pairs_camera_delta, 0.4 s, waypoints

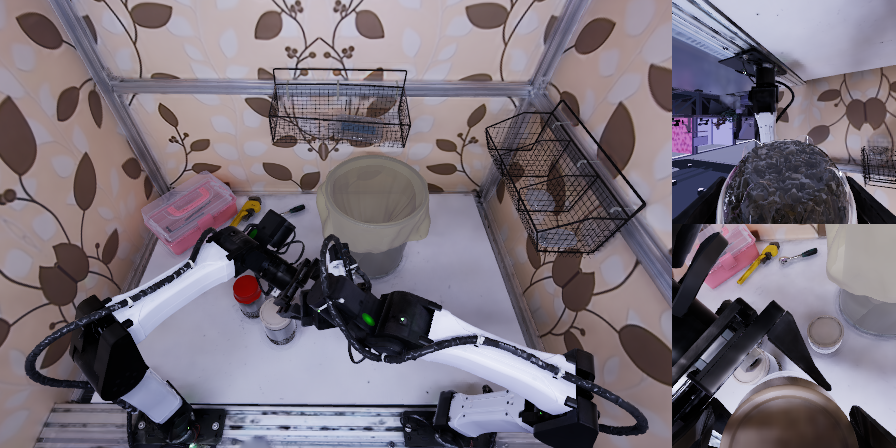R -20 144 683, -38 -8 92, 92 -5 38, 93. L -26 168 712, 79 59 15, 44 -72 54, 80. Camera 895, 0 -64 -77

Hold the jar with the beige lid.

R: position x=+3 y=+6 z=+0 rotation rx=-0.9 ry=+0.7 rz=-0.9 grip=+1 | L: position x=+1 y=-1 z=-1 rotation rx=-0.2 ry=+0.6 rz=+0.0 grip=-22
